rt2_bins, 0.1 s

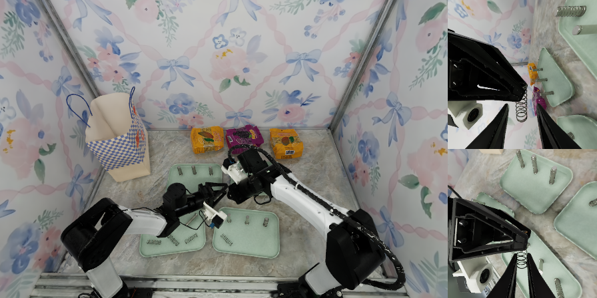R 290 -70 156, 20 52 -83, 60 -74 -31, 16. L 316 -42 149, 44 -89 -12, 0 13 -99, 43. Camera -103 -56 878, 64 1 -76, -3 -100 -3

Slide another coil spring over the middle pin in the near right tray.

0 128 128 128 128 128 128 255 128 128 127 128 129 127 133
